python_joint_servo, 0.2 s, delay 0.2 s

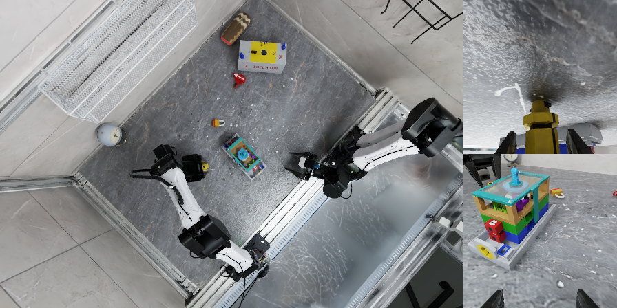R joints 90 74 7 24 61 39, 145 -90 72, 87 37 -32, 39 -92 0, 60. L joints -10 134 108 -77 25 -59, 381 159 39, -29 -38 -88, 79 -62 1, 42. Camera 289 91 928, 5 -5 -100, -73 -68 0
right.servo_j([1.578, 1.284, 0.123, 0.421, 1.061, 0.674])
right.gripper.move(0.060)
left.servo_j([-0.181, 2.340, 1.889, -1.348, 0.438, -1.038])
left.gripper.move(0.042)

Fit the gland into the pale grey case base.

left.servo_j([-0.181, 2.343, 1.889, -1.348, 0.439, -1.038])
left.gripper.move(0.000)
